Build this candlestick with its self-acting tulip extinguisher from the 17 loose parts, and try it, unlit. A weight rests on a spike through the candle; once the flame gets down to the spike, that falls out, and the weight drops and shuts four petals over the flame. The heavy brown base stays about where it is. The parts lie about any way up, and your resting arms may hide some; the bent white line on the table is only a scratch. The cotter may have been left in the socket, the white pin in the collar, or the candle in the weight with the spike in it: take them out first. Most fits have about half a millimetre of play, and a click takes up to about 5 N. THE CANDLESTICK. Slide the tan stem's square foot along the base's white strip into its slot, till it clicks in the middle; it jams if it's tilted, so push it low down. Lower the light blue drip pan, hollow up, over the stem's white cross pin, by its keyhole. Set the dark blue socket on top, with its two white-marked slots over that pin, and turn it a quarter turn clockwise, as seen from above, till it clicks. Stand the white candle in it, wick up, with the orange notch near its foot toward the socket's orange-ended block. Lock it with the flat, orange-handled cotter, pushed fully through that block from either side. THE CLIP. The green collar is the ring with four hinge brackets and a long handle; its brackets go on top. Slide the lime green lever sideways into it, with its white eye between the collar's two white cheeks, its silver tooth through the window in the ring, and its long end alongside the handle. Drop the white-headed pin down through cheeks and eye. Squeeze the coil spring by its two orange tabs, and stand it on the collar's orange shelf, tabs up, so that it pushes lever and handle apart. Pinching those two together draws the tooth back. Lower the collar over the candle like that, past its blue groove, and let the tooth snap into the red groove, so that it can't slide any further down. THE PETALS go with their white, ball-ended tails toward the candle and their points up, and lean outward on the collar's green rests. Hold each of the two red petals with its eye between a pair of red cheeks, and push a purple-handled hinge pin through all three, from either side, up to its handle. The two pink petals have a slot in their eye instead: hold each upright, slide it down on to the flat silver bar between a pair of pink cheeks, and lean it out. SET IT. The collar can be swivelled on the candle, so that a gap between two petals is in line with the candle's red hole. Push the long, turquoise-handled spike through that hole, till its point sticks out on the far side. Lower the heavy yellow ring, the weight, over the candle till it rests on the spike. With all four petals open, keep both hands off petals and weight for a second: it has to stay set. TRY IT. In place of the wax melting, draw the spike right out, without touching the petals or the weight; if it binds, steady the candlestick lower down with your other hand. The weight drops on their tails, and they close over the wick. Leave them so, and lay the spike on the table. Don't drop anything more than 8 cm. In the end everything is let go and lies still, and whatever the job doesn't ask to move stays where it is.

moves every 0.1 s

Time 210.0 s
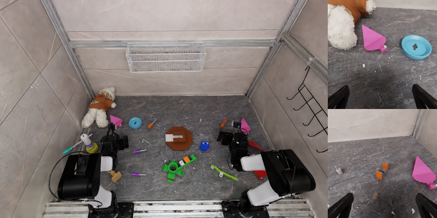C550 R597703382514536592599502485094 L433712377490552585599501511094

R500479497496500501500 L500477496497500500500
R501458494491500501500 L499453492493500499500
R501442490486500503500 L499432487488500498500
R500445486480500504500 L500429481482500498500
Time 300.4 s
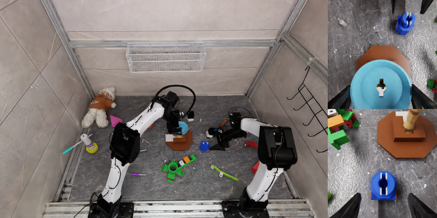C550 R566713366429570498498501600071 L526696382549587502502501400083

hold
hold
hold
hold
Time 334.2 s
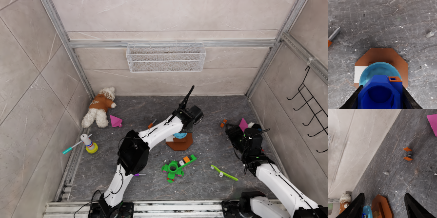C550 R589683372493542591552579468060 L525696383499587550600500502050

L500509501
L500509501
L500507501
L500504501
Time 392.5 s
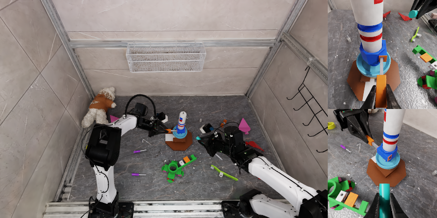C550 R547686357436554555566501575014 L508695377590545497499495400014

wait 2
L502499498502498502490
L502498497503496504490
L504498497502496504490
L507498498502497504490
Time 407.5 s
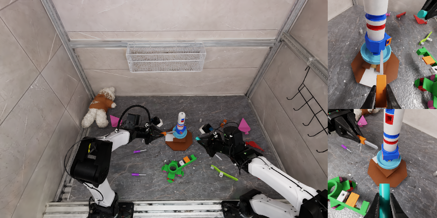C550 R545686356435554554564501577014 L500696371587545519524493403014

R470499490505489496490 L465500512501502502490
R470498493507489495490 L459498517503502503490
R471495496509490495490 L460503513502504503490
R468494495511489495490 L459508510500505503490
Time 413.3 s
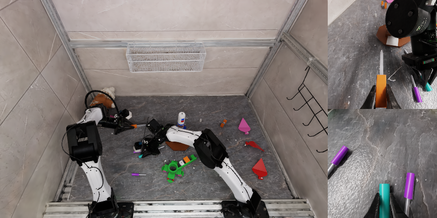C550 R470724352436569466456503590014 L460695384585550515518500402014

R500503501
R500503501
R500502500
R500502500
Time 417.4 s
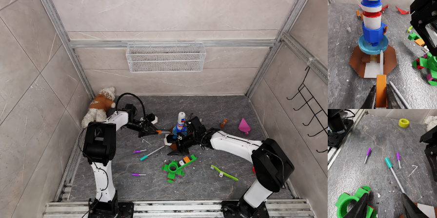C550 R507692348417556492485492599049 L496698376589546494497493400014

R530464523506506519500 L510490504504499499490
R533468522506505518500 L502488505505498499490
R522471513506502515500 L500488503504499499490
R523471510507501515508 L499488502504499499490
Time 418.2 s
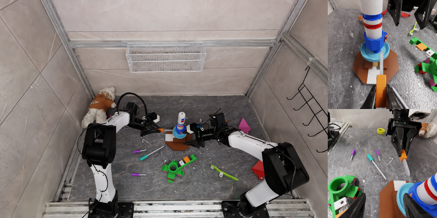C550 R527687361409540507503491600057 L498695377589545497498498400014

R523475516509498516505 L499503500
R528477520508499518500 L499504500
R528487528505499518500 L500503500
R522494528502496518500 L500503500
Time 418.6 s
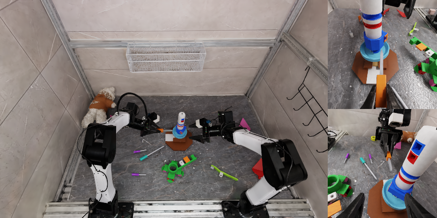C550 R536686369405529510508490599061 L498695377589545497498497400014

R517495528500495518500 L499503500
R512495527500494518500 L499503500
R508493522500493516500 L500503500
R505495517500493514500 L500502500
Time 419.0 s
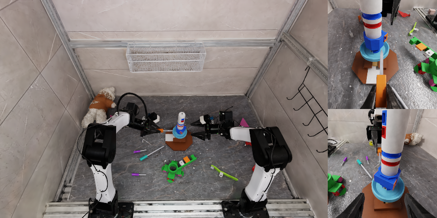C550 R539693378402517507507500600061 L498695377589545497498497400014

R504494513500493511500
R504490509502495509500 L499502500
R501488506503496507500
R498488503504496506500
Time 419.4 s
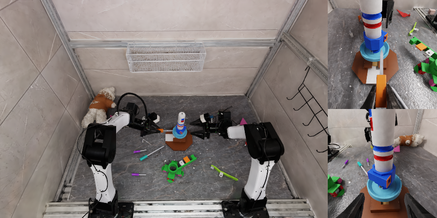C550 R539695381401511503504504600061 L498695377589545497498497400014

R496489502504497505500
R495491501504497504500
R494490500505497504500
R492492499504497504500
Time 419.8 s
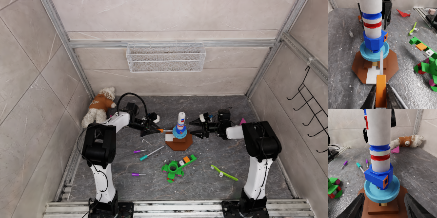C550 R538696382401510503504505600061 L498695377589545497498497400014

R492492499504497503500
R495492498504497503500
R498490498504498502500
R500490498504498502500
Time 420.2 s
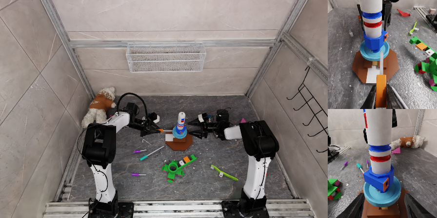C550 R537697382400509502502505600061 L497695377589546497498497400014

R500490498504498502500
R500490498504498502500
R500490498504498502500
R500491498504498502500
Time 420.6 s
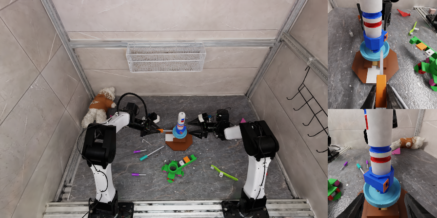C550 R536696382400508502502504600061 L497695377589546497498497400014

R500492498503499502500
R500494498
R500496498
R500499498
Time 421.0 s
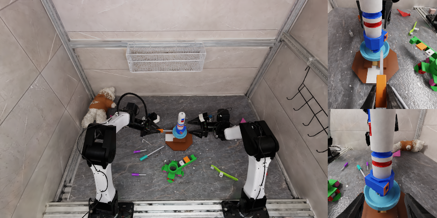C550 R536694382400506501501501600061 L497695377589546497498497400014

hold
hold
hold
hold
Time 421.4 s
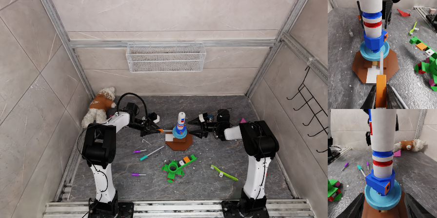C550 R536695382400506501501502600061 L497695377589546497498497400014

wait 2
R497499500
R494499500
R494500501
R493500502
R493502503
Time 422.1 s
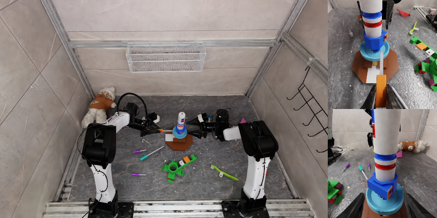C550 R535694381400506499499502600061 L497695377589546497498497400014

R493502504
R492504504
R492505505
R494506505499503498500
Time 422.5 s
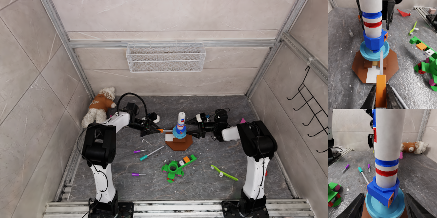C550 R532693380400506499499501600061 L497695377589546497498497400014

R493507505499503498500
R493508506499503498500
R494507506
R493507506
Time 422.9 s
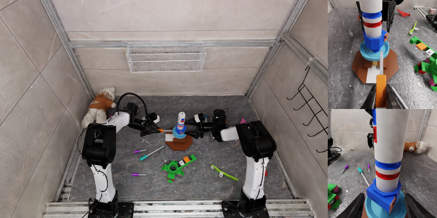C550 R530693380400507499499501600061 L497695377589546497498497400014

R492507507
R493507507
R492506507
R492507508
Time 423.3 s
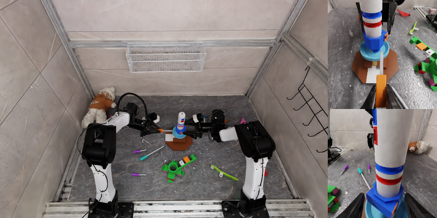C550 R528693380400507499499501600061 L497695377589546497498497400014

R493507508
R492507509
R491508510
R492508510
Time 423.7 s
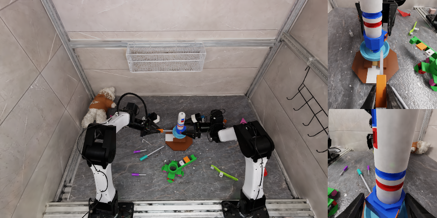C550 R526693380400507499499501600061 L497695377589546497498497400014

R491508510
R491507510
R492507510
R495507510
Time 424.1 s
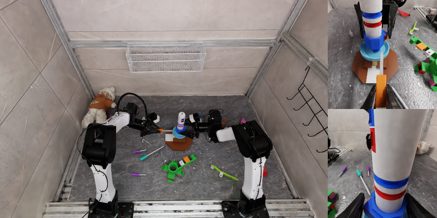C550 R524693380400507499499501600061 L497695377589546497498497400014

R497508509
R498508510
R498508509
R498508509
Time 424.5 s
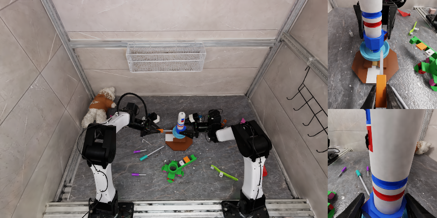C550 R523694380400507499499501600061 L497695377589546497498497400014

R499506507
R500504506
R501502505
R501502505
R501502505
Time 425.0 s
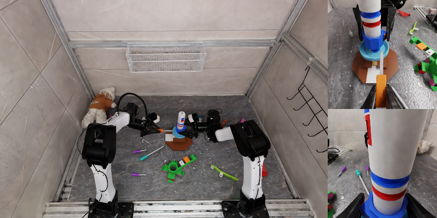C550 R523695381400507499499502600061 L497695377589546497498497400014

R501502504
R501502504
R501502504
R502501504500503500493
R503501504499503500493
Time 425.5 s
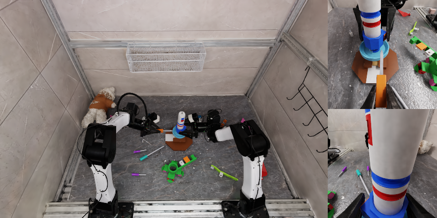C550 R523695380400507498498502600059 L497695377589546497498497400014

R502501503500503500477
R501501502500503500479
R501501502500503500479
R501501502500503500479
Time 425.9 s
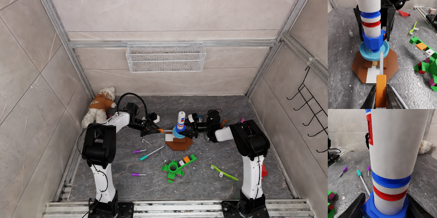C550 R523695380400506498498503600058 L497695377589546497498497400014

R501501502500503500490
R501501502500503500490
R501501502501503500490
R501501502501503499490
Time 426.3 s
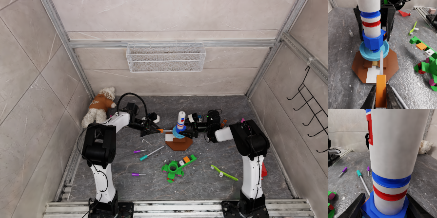C550 R523695380400506498498503600058 L497695377589546497498497400014

R501501502501503499490
R501502502500503499490
R501502502500508499490
R501502503500513500490
R502501503500513499490
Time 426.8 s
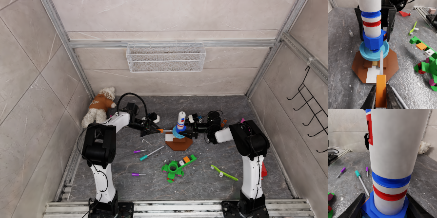C550 R523695380400506501501501600058 L497695377589546497498497400014

R503501504499511499490
R503502504498508499490
R503502504498507499490
R502502503499506498490
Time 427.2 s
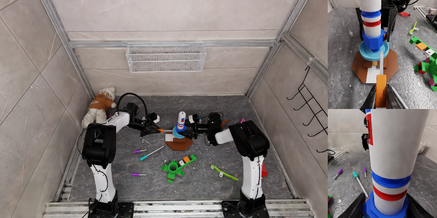C550 R523695380400505505505502600058 L497695377589546497498497400014

R502502503499506498490
R503502503499506498490
R503502503499506498490
R501501502499506499490
R500500500500506500490
R500500501500512500490
R500500502500517500490
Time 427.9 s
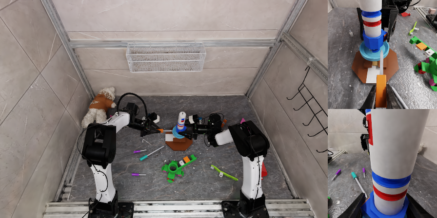C550 R523695380400505509509501600058 L497695377589546497498497400014

R500500503499521500490
R500500504498523500490
R500500504498523500490
R500500504498524500490
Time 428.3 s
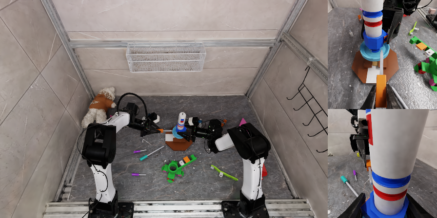C550 R523695381404504527527500596058 L497695377589546497498497400014

R501500505498524500490
R501500505498524500490
R501500505498523500490
R502500505498524500490
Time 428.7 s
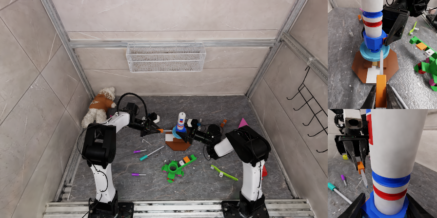C550 R522695381411504546546500589058 L497695377589546497498497400014

R502500504498524500490
R503500504498524500490
R503501504497523500490
R503501504497522500490
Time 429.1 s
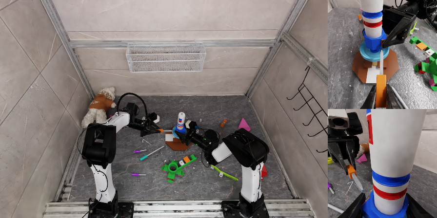C550 R522694382423503564564500577058 L497695377589546497498497400014

R503501504497522500490
R503501504497522500490
R504501503497522501490
R504501503497521501490
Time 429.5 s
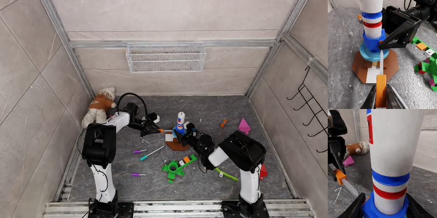C550 R523694382439503579579499561058 L497695377589546497498497400014

R504501503497520501490
R504501502497519501490
R503501502497513501490
R505501503497510501490
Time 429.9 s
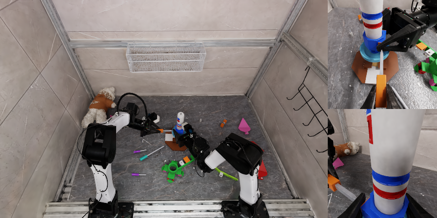C550 R522694382451504587587499549058 L497695377589546497498497400014

R505501503498507501490
R505501502498505501490
R506501502498505501490
R506501502498505501490
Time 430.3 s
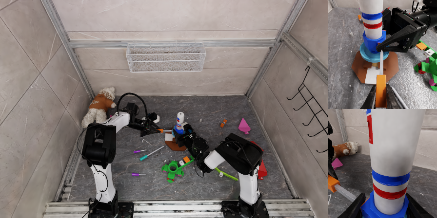C550 R522694382452504588588499548058 L497695377589546497498497400014

R506501502498505501490
R506501502498504501490
R506501502498504501490
R505501502498503501490
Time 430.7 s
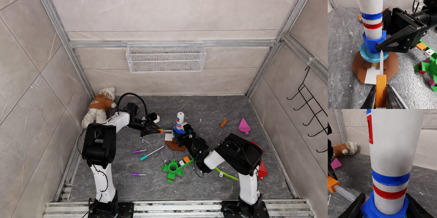C550 R522694382453504588588500547058 L497695377589546497498497400014

R505501502498503501490
R505501502498503501490
R505501501
R504501501
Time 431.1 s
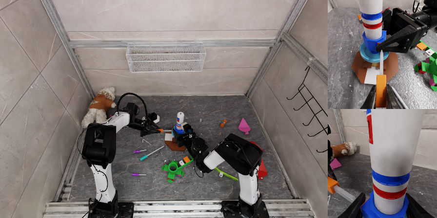C550 R522694382454504588589500546058 L497695377589546497498497400014

R504501501
R502500500499501500490
R499500499500500500490
R500500500500499500514
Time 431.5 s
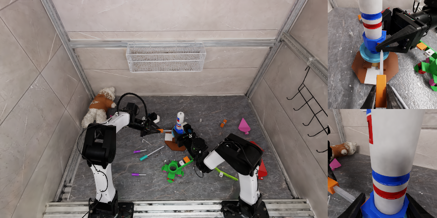C550 R522695382454505589589500546058 L497695377589546497498497400014

R501500501501498500505
R501500500501496499509
R494497497502489499500
R493497496503481499500
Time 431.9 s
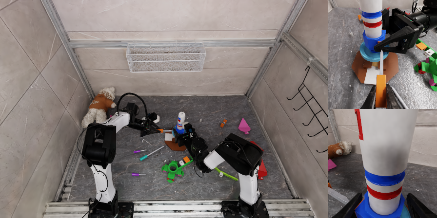C550 R524695384457506590590502543068 L497695377589546497498497400014

R492496495503474499500
R492496493503469498500
R493496491504467498500
R495496489504466498500
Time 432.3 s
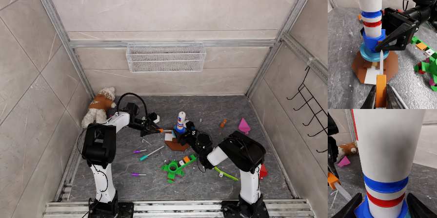C550 R523696384439506579579504561068 L497695377589546497498497400014

R496496488505466498500
R496497488505466497500
R497497488506466497500
R498497488506466497500
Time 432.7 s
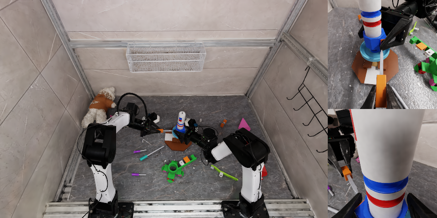C550 R522696384421507560561506579068 L497695377589546497498497400014

R499497488506465497500
R501498489506466497500
R502498489506466497500
R504498489506466497500
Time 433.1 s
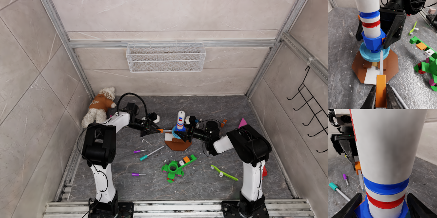C550 R520696383407509537537506593068 L497695377589546497498497400014

R506499489506466497500
R507498490506474499500
R509498490507483500500
R509498492507489501500
